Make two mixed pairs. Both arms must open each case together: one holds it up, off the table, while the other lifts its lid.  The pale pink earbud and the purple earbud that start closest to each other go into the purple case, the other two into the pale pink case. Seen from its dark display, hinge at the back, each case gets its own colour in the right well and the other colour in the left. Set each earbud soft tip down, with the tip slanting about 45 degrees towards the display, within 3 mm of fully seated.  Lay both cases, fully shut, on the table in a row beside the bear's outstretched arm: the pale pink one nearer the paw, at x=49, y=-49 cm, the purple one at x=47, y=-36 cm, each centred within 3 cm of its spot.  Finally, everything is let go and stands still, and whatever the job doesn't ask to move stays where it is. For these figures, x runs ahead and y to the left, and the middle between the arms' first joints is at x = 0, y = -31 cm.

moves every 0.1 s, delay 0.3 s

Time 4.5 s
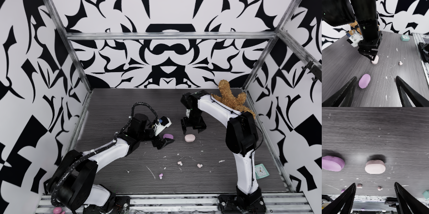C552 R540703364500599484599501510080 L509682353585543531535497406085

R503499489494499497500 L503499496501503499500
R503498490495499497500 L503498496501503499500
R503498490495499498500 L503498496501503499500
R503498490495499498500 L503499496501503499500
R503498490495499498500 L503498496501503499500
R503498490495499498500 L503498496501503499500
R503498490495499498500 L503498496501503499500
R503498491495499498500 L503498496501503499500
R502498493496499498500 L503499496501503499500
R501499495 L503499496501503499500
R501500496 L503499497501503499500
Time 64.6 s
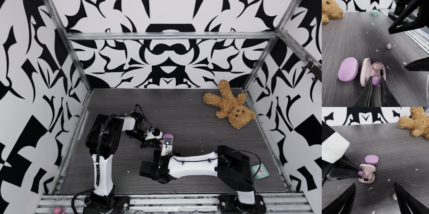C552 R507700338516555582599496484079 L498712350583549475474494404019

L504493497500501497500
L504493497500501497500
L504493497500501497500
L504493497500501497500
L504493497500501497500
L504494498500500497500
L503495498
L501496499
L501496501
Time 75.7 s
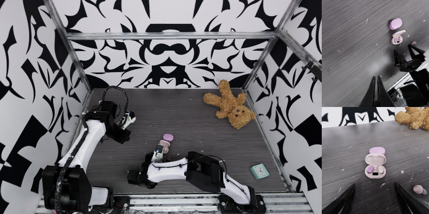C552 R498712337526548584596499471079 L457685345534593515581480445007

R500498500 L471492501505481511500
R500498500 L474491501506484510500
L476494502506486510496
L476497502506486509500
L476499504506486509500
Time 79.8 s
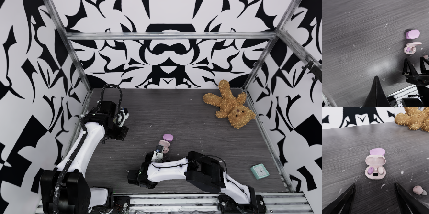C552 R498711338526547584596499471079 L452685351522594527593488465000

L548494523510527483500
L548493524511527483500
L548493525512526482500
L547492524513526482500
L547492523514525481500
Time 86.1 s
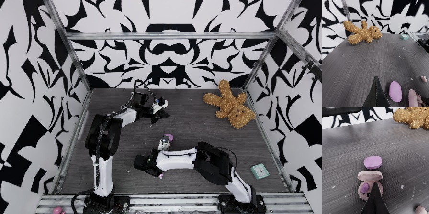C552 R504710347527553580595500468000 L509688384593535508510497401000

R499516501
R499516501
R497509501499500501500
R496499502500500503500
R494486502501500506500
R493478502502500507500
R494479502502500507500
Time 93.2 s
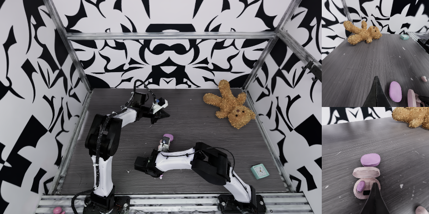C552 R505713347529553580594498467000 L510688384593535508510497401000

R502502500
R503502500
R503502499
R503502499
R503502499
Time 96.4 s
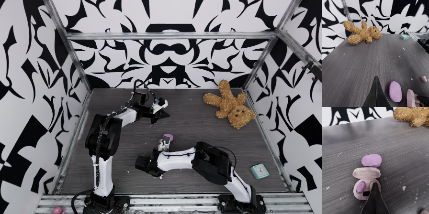C552 R505713348527553580595500468000 L510688384593535508510497401000

R495495500501500501500
R494487501502500503500
R492480502503500505500
R491473503505500507500
R491473503505500507500
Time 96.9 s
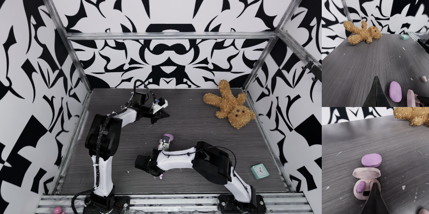C552 R505713348528555579595499467000 L510688384593535508510497401000

R491474504505500507500
R488479496506500504500
R485485488507500502500
R487486489507500501500
R489495485507500499500
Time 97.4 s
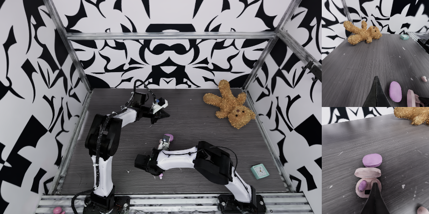C552 R504712347527556578595500467000 L510688384593535508510497401000

R493502485507500496500
R494503487508500495500
R495499491508500496500
R495495494508500497500
R495493496509500497500
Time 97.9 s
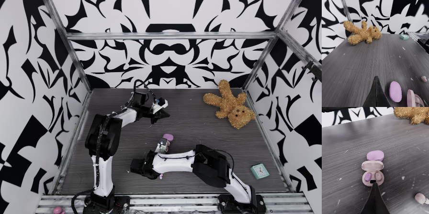C552 R500711342527556579594502467000 L510688384593535508510497401000

R494494495509499497500
R494496494509498496500
R495496493509498496500
R494495494509498496500
R495493497509498497500
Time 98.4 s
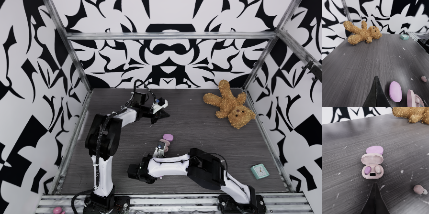C552 R499713339529555578594500465000 L510688384593535508510497401000

R496492500509498497500
R497492502508498498500
R497492503508498498500
R496492503508497498500
R496492503508497498500
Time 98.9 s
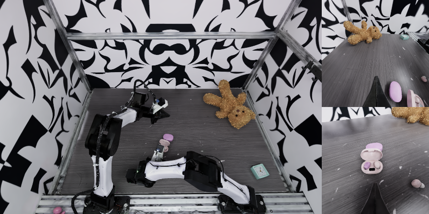C552 R498714336530554579594498465000 L510688384593535508510497401000

R496493503508497498500
R496493503508497498500
R496492503508497498500
R496493503508497498500
R496493503508497498500
R496493503508497498500
R496493503508497498500
R496493503508497498500
R496493502507498499500
R497494502506498499500
R498495502504499500500
R499496502503499500500
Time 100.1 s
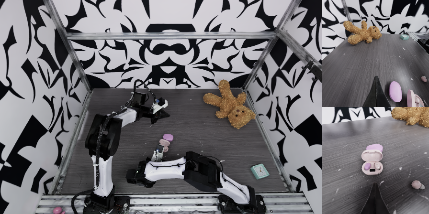C552 R498713337530552580594498466000 L510688384593535508510497401000

R500497501
R500497501
R500497501
R500497501
R500497501
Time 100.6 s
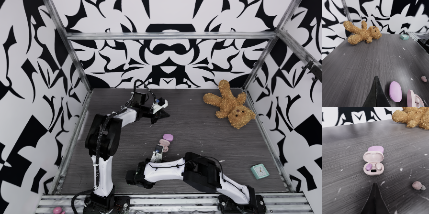C552 R497712337530549582594498467000 L510688384593535508510497401000

R500497501
R500497501
R500498501
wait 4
R500500500500500500540
R500500500500500500540
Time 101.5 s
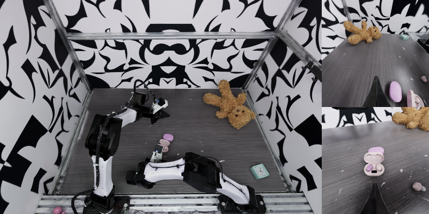C552 R497712337529548583594499467000 L510688384593535508510497401000

R500499500500500500540
R500499500500500500540
R500499500500500500534
R500499500500500500515
hold
hold
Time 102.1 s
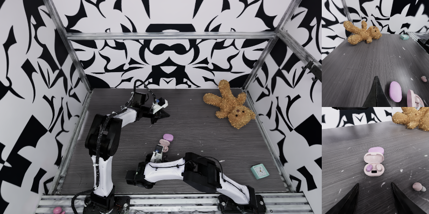C552 R497712337529548583594499467072 L510688384593535508510497401000

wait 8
R502506508
R504511515
R505514519
R504513521
R502511520
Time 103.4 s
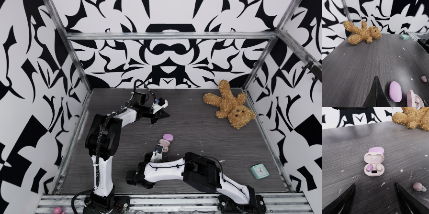C552 R497713337529547583595499468080 L510688384593535508510497401000

R501509517
R501508514
R501506512
R501505512
R501504513
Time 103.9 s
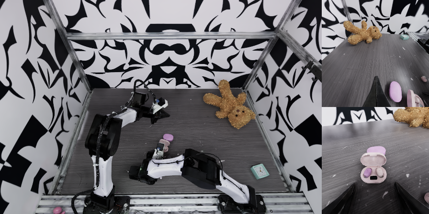C552 R499717342529548583595498468080 L510688384593535508510497401000

R502505513
R502504512
R502502509
R501502506
R502502505
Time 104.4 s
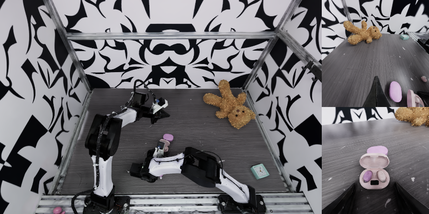C552 R500719345529547583595498468080 L510688384593535508510497401000

R502502505
R502502505
R502502504
R502502504
R502502504
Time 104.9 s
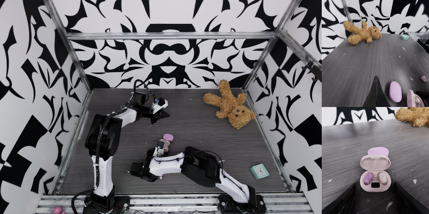C552 R499719346528547584595499468080 L510688384593535508510497401000

R502502503
R502502503
R502502502
R502502502
R502502502
R502502502
R502502502
R502502502
R501502502
R501502500
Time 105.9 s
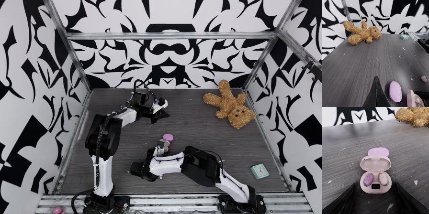C552 R499719347528546584595499468080 L510688384593535508510497401000

hold
R500502498
R500502498
R500502498
R500502498
R500502498
R500502498
R500502498498500501494 L500500500500500500504
R500502498498500501494
R500502498498500500488
R501501498498500499488
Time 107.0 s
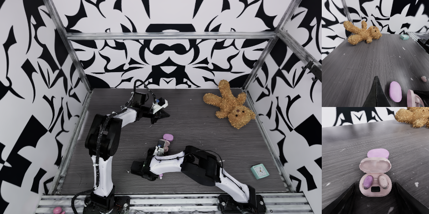C552 R500719348529546584595499468079 L510688384593535508510497401000

R501501498498500500488
R501501498498500500488
R501501498498500499488
R501501498498500499488
R501501498498500499494
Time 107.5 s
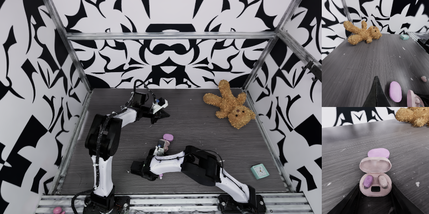C552 R500719348528546584595500468060 L510688384593535508510497401000

R501501499499500499494
R501501498499500499494
R501501498498500500504
R499486499
R498472499499500501500
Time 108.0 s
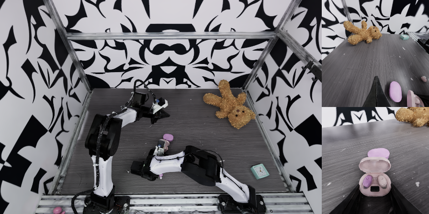C552 R500719348528546584595500468058 L510688384593535508510497401000

R496457500500500502500
R494456502501500504500
R499451508499495503500
R507451512496489501500
R509461511496489500500
R508471516496485502500
R506483518495480503500
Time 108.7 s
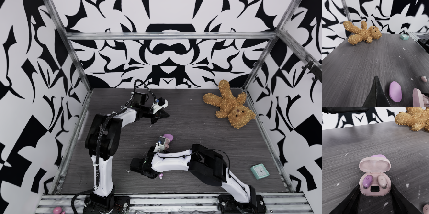C552 R501710347527550582595498470058 L510688384593535508510497401000

R511491520494475503500
R507487526496472506500
R499481528499470509500
R494479528501468511500
R492478528504466511500
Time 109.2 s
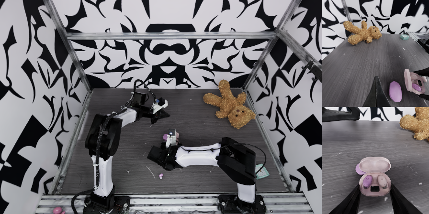C552 R515705352515559579599489489058 L510688384593535508510497401000

R493477528506466511500
R493474528509466512500
R493471528511465513500
R490468526513468513500 L510501501
R487467523514471513500 L519502502
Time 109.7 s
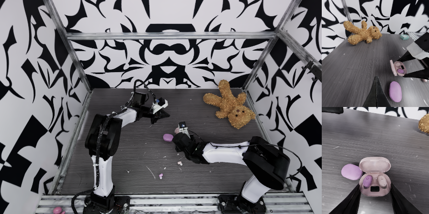C552 R526706359492567574598492518058 L510688384593535508510497401000

R482465519515475513500 L524503503
R482466516515479512500 L524504505
R482467514514484511500 L515506509
R484469514514487510500 L510510511500497501500
R487471515514489510500 L508514511500497501500
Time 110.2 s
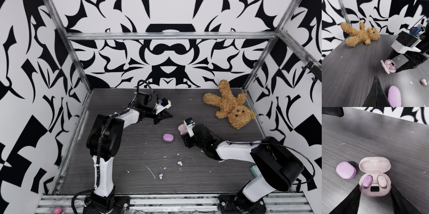C552 R533707366464565567588499548058 L515687382594535506508497400000

R490475515513490510500 L509516510
R491477516513491509500 L511516508
R491479515513491508500 L510516508
R491482515512491508500 L510515508
R491485513511492507500 L508514508
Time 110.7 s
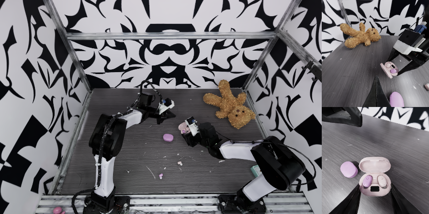C552 R534705367453560565582501558058 L518688383594534507508498400000

R490484512510494507500 L506511508
R488482511509495506500 L505509508
R488481511509496506500 L504509508
R489482511508497506500 L503509508
R490482511508498506500 L503509507
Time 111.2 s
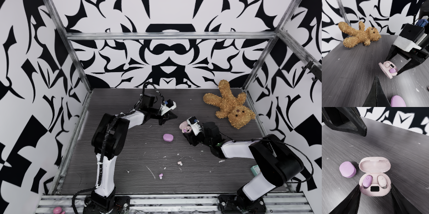C552 R535706369448557564578501562058 L520690383594534507508498400000

R491483511508498505500 L503509507
R491483512508499505500 L503509507
R491483511508499505500 L503509507
R491483512508499505500 L503509507
R491483512508499505500 L503508506
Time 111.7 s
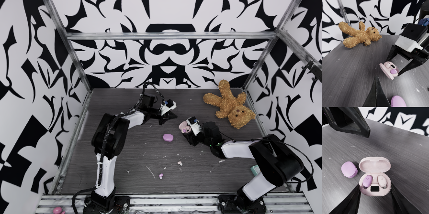C552 R534705369446556563577501564058 L520690383594534507509498400000

R491483511508499505500 L502504504
R491483511508499505500 L501500502
R491483511508499505500 L501498502
R491483512508499505500 L501498501
R491483511508499505500 L501499501
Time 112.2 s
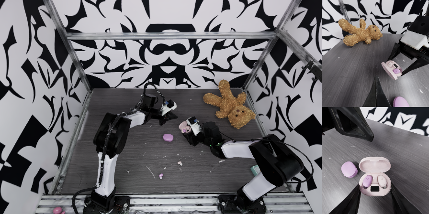C552 R534705369446556563577501564058 L521693384593535508510497401000

R491483511507499505500
R492484510507499505500
R492484510507499505500
R492485510507499505500
R492485509506499504500
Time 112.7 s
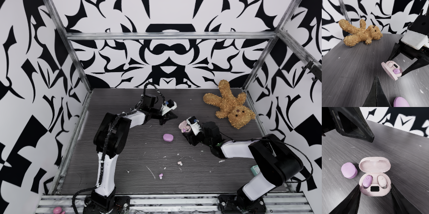C552 R534705369446555564577501564058 L521693385593535508510498401000

R492486509506499504500
R493486509506499504500
R493486509506499504500
R492485509506499504500
R492486509506499504500
R493486509506499504500
R492486509506499504500
R492486509506499504500
R492486509506499504500
R493486509506499504500
R493486509506499504500
R493486508506499504500
R493486508505499504500
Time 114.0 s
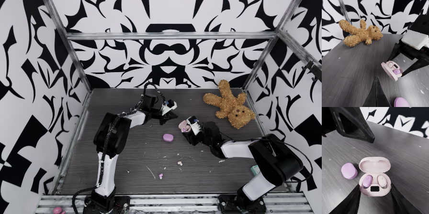C552 R534705369446554564577500564058 L521692385593535508510498401000

R493487508505499504500
R494487508505499504500
R494487508505499503500
R494487508505499503500
R494487508505499503500
R494487508505500503500
R494487508505500503500
R494487508505500503500
R494487508505500503500
R494487508505499503500
R495488508505500503500
R495489507504500503500
R495491506503499503500
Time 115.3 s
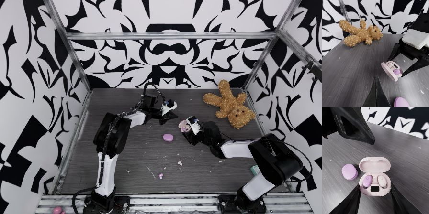C552 R533704370445553565576500565058 L521692385593535508510498401000

R496492505503500502500
R496492505503500502500
R496492505503499502500
R497492505
R496493505
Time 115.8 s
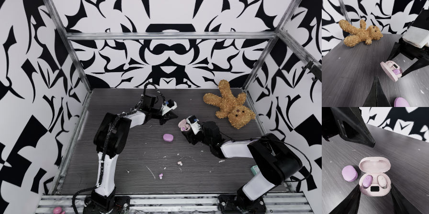C552 R533703370444551566576500565058 L521692385593535508510498401000

R496493504
R496493504
R496492504
R496492504
R496492504
R496493504
R496493504 L506499492
R497493504 L513498484
R497493504 L518497478
R497494504 L517494475
R497494504 L514489479
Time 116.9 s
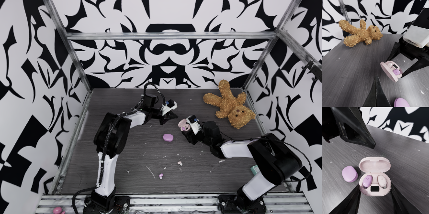C552 R533703370444550566576500565058 L521692385593535509510498401000

R497494504 L511485483503498498500
R497493504 L510488484503498498500
R497493504 L512493482502499498500
R497493504 L509494485
R497493504 L504493490
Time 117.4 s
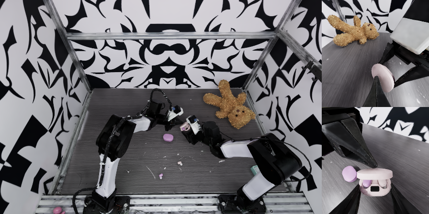C552 R533703370444550566576500565058 L529696377593537508510496401000

R497491504 L498492496
R497491504 L496493497
R497491504 L484485491
R497491505 L473478485
R497491505 L470474484
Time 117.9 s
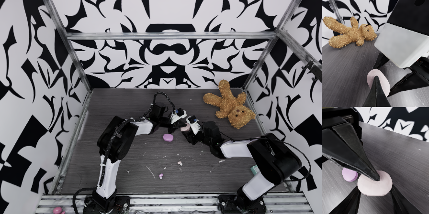C552 R533703370444551565576500565058 L533696373593536507509496400000

R498493503 L471476486495499504514
R499497501 L473484486489498509508
R510500511500504500500 L478496483484498512508
R521503522499507500500 L482500486484498513500
R530505531499510500500 L484501490485497513500
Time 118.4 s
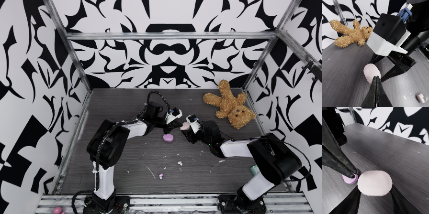C552 R532702371443549566576500565058 L525690369592538510512495401007

R534508533499511499500 L485502492486495513506
R532509531499510499500 L485501492487495513506
R531508530499509500500 L485500492487494513500
R532507532500509500500 L487499492487494513506
R532506532501510500500 L487499492487493513506
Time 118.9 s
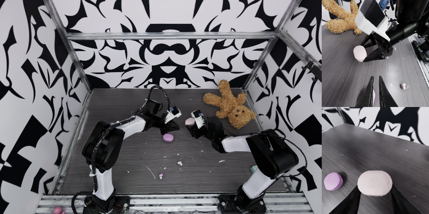C552 R541703381451550572583500556058 L521691365585552504518479404015

R531506531501510500500 L487500492486493513500
R530512530501509500500 L487502490485492514506
R530517530501509500500 L487504489484492515506
R525517524501508500500 L488506488485493513500
R516523513501505500500 L487510488484491515506
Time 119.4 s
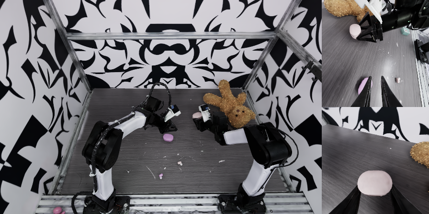C552 R553706394461550578589500545058 L517691365577564503529469409024

R507527506502503500500 L485514487482490518506
R503526504 L485515487480488520509
R503521502 L484516486480487521506
R503509502 L482517485479486522509
R503503501 L480518484480485523506
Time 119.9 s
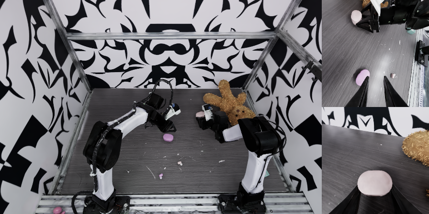C552 R560716401466550580592500539058 L515691364566575501543463418035

R503503499 L480517484480484524509
R504504499 L479517483481484524506
R504505498499502500518 L479516483482483524509
R504505498498502500518 L478516482482483524506
R504506498498502500513 L477515482483483525509
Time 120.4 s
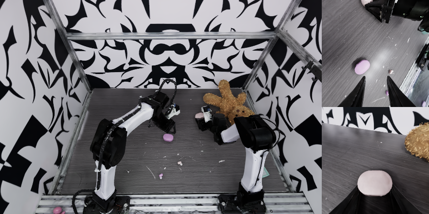C552 R560719401466548581592500539058 L512693362550586497562461432047

R504507497 L477514482484482526507
R505498493 L476514482485482526509
R507489490 L476513481485482526506
R510479482497502500500 L476513482486482526509
R512473476497502500500 L476512482487483525506
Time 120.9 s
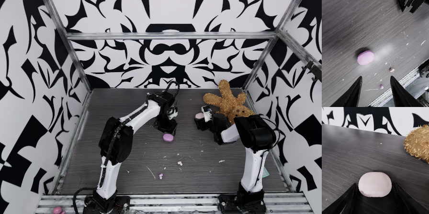C552 R560718402466547581592499539076 L509697360529595491583471453063

R512476476497501500500 L478510482489486522500
R511487476496501499500 L481510485490489518500
R510498475494501499500 L484509488491492515500
R509503474493501499500 L486510490492494513500
R508501477494500499500 L487509489492496512500
